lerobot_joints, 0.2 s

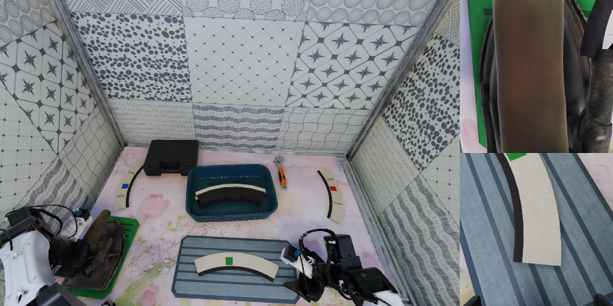R joints 10 45 26 -45 -32 -49, 162 -181 82, 25 59 -77, 92 -39 -1, 79. L joints 48 70 54 -65 10 50, 170 452 117, 23 -1 -97, -5 -100 0, 33. Camera -55 14 820, 69 1 -72, 4 -100 2
{"right_j1.pos": 10.2, "right_j2.pos": 45.3, "right_j3.pos": 26.1, "right_j4.pos": -44.9, "right_j5.pos": -32.3, "right_j6.pos": -49.2, "right_grip.pos": 84, "left_j1.pos": 48.4, "left_j2.pos": 70.0, "left_j3.pos": 54.4, "left_j4.pos": -64.8, "left_j5.pos": 9.6, "left_j6.pos": 50.1, "left_grip.pos": 35}

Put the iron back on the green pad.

{"right_j1.pos": 10.2, "right_j2.pos": 45.3, "right_j3.pos": 26.1, "right_j4.pos": -44.9, "right_j5.pos": -32.3, "right_j6.pos": -49.2, "right_grip.pos": 84, "left_j1.pos": 49.1, "left_j2.pos": 73.9, "left_j3.pos": 50.9, "left_j4.pos": -64.2, "left_j5.pos": 10.2, "left_j6.pos": 50.1, "left_grip.pos": 0}
